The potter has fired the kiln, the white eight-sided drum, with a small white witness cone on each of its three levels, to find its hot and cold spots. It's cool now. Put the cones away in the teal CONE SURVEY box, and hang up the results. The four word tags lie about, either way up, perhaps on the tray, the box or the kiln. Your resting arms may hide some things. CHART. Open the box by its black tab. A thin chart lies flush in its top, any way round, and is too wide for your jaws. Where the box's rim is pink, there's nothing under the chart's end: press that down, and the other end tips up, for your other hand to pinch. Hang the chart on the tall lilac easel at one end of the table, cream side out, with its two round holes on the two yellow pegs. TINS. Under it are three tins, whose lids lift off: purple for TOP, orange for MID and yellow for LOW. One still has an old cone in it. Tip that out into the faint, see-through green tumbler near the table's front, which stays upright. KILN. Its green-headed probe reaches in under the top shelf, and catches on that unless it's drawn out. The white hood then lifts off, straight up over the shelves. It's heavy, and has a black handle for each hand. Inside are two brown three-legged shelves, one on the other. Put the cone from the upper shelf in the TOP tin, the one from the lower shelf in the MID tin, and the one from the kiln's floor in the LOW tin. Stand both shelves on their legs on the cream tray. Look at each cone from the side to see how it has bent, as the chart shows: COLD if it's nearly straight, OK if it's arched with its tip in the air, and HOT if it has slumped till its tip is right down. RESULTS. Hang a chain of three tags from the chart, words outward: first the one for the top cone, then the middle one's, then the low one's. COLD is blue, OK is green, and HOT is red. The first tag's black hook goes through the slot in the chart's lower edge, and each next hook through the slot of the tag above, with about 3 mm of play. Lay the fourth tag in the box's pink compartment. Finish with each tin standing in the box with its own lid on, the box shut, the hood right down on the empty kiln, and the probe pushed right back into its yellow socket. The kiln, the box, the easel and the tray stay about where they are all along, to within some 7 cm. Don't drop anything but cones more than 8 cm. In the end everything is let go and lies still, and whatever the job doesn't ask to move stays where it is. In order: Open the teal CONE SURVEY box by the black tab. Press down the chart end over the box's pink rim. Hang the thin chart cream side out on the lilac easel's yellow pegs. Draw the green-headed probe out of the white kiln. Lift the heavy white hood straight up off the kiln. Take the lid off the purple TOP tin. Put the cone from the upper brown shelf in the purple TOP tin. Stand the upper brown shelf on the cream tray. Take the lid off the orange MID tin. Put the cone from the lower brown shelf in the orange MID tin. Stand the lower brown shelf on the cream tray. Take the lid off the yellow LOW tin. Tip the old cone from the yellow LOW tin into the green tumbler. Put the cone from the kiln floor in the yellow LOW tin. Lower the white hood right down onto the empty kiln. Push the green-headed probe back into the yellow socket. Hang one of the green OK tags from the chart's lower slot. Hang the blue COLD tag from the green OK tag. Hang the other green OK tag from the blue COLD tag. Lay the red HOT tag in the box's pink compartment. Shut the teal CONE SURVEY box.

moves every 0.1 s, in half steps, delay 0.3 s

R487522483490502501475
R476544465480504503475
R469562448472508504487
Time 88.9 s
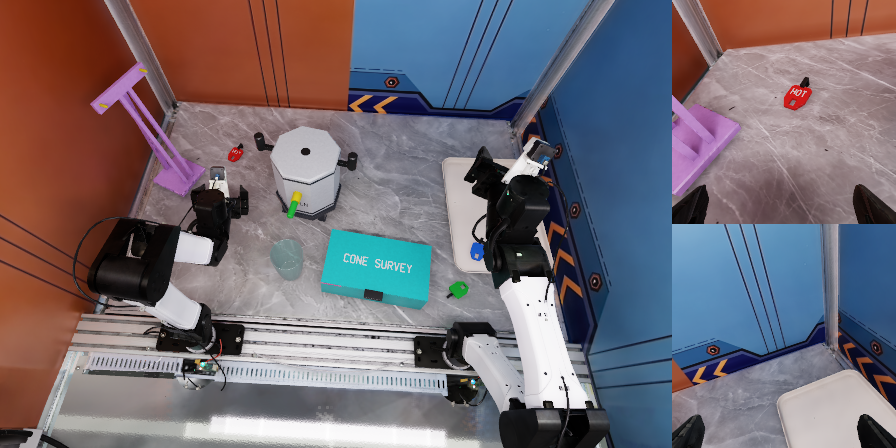C562 R589645367528517594593519469093 L427707389484536592598517510093

R483554453474510504500
R483556451474512504500
R475558449474510504500
R459558442474506504500
R477544453480510503500
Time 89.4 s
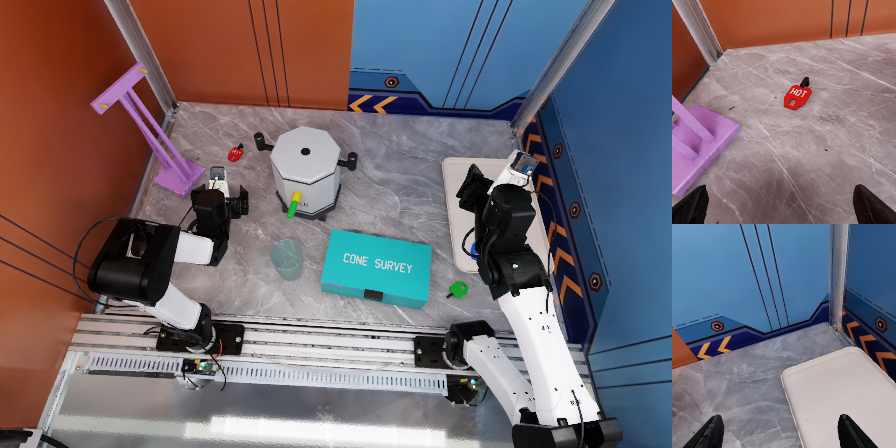C562 R581653360526530592593517468069 L427707389484536592598517510093

R485546451480512503500
R481544449480510503500
R469546444478506503500
R464546440478506503500
R468542440480506503500
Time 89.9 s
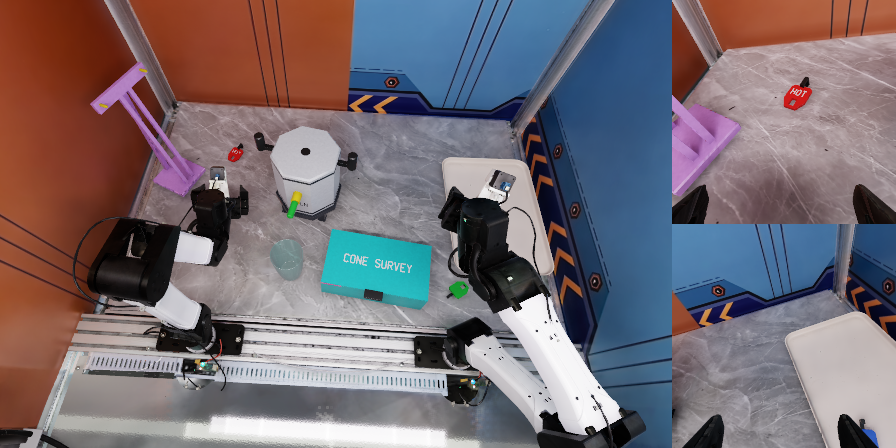C562 R571661352521541589594516470069 L427707389484536592598517510093

R468534442482508503500
R471530444482508503500
R469528446484508503500
R471530446484508501500
R490514463492510500500
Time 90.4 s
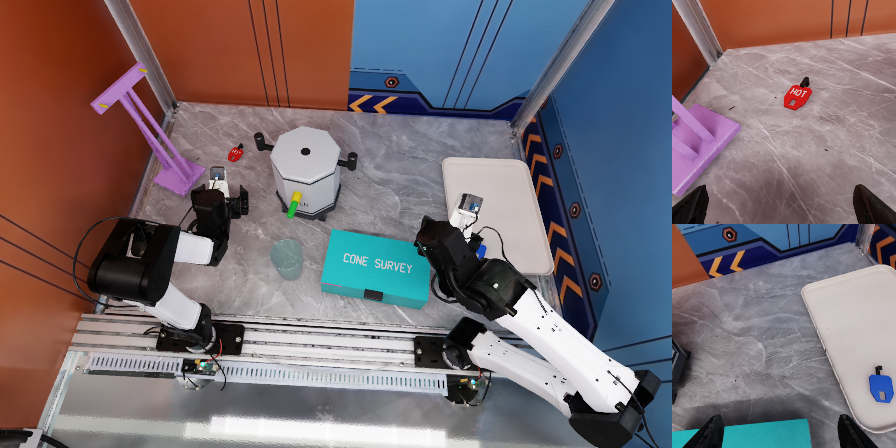C562 R558672340512556582596515476069 L427707389484536592598517510093

R490510465492512500500
R484512461492510498500
R465518452490504499500
R482510467494506496500
R484514467492506496500
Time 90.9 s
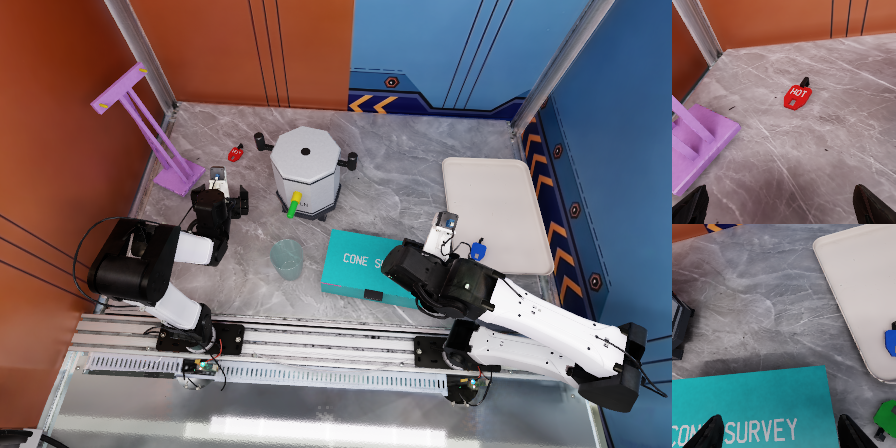C562 R547680330508566574596515477069 L427707389484536592598517510093

R478516459488504499500
R463522446484500499500
R471518456486500497500
R475522455486500493500
R473522452486500493500
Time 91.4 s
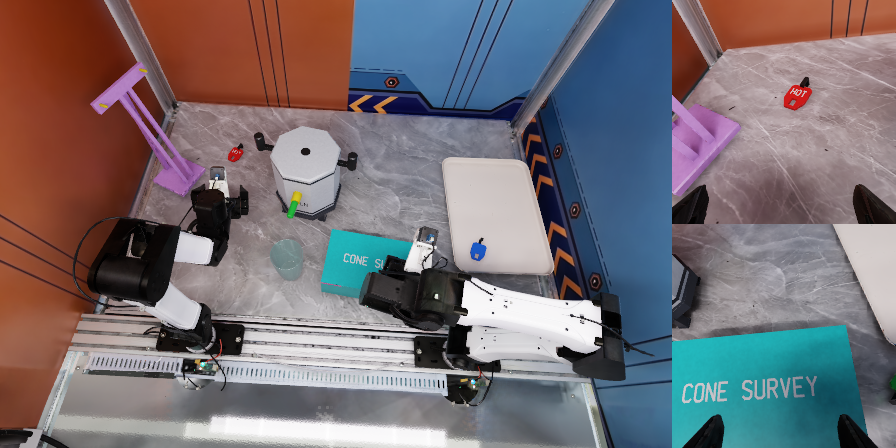C562 R539686323506572569597512479069 L427707389484536592598517510093

R467526448485496489500
R480520459487498489500
R488516469491500488500
R491514477493502490500
R491516481493500488500
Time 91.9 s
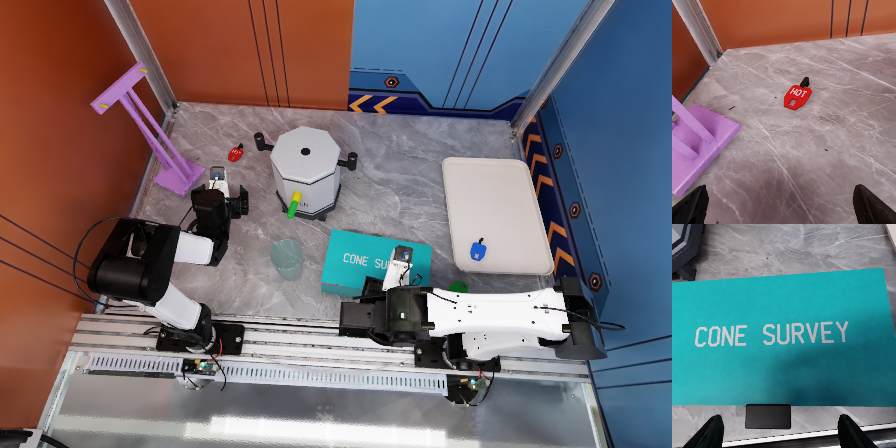C562 R530693313505579562598508482069 L427707389484536592598517510093

R493514484495500490500
R495508486498500492500
R495504488498500492500
R497504490499500490500
R500502492499500490500
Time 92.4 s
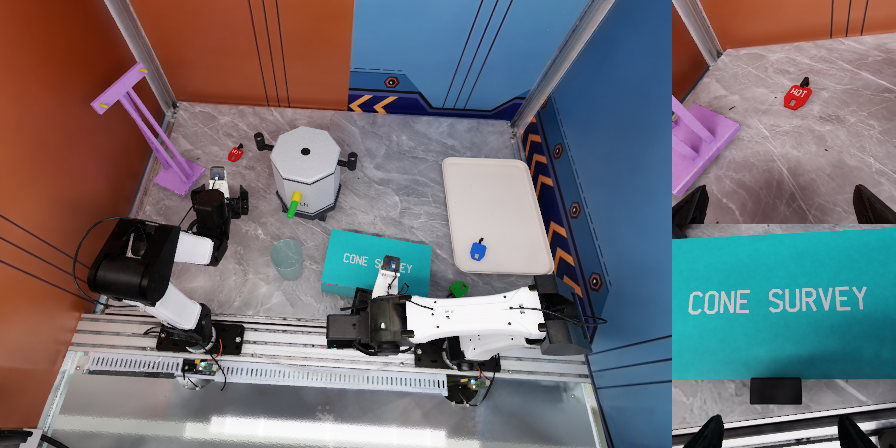C562 R526698309506582557598505482069 L427707389484536592598517510093

R500502492499498490500
R502500494499498490500
R504496496502500492500
R506494498502500492500
R508492502504500492500
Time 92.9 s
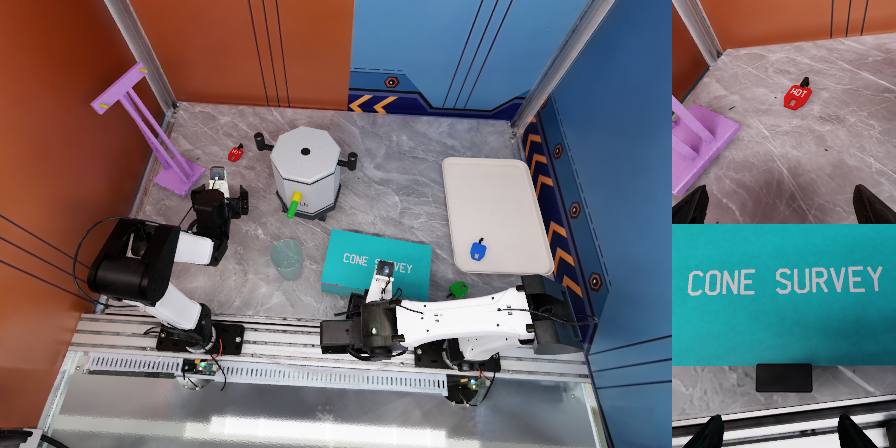C562 R524700307507583555598504482069 L427707389484536592598517510093

R510490501503500490500
R512490501503500490500
R512490501503500490500
R514492503503500490500
R514494503504500492500
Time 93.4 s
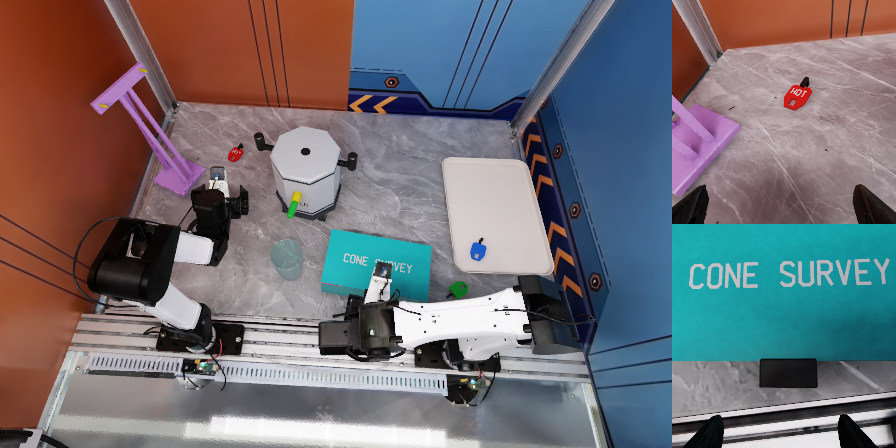C562 R523700306507583555598504482069 L427707389484536592598517510093

R510496503504500494500
R506496504
R502496504
R500498504
R498498504
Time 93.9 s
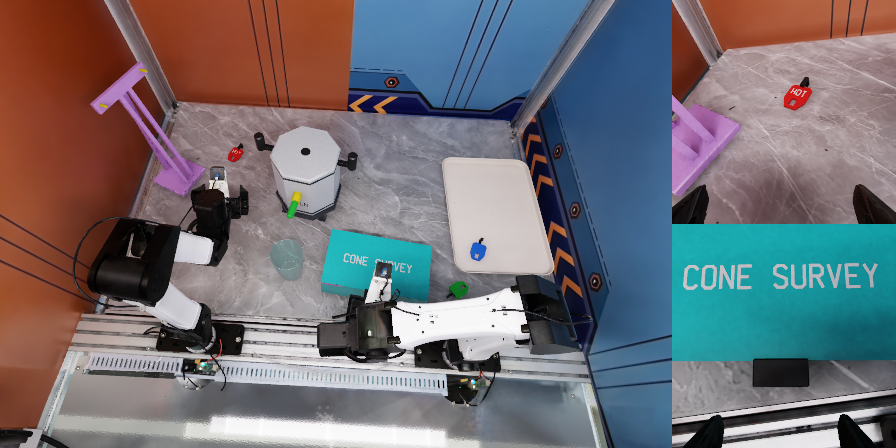C562 R525700306510583555598500482069 L427707389484536592598517510093

R498498504
hold
hold
hold
hold
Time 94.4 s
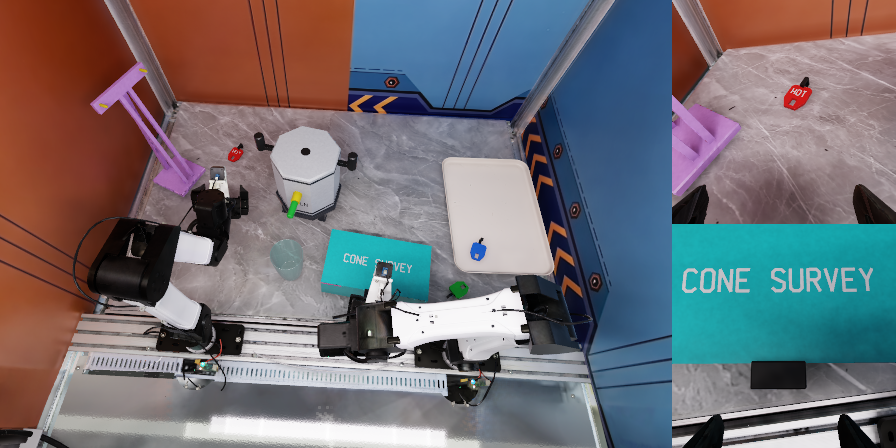C562 R525699307510582556598500482069 L427707389484536592598517510093

R493514512498498504500
R489526521498496504500
R487534525500494506500
R493528520
R497524516500496502500
R501522516
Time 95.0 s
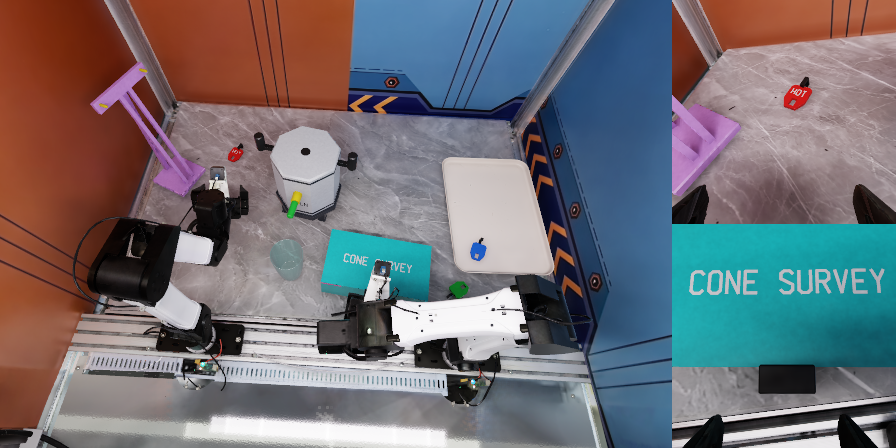C562 R524701309508582556598502482069 L427707389484536592598517510093

R509526515
R511524513500500496500
R507518510
R509516510
R513520511
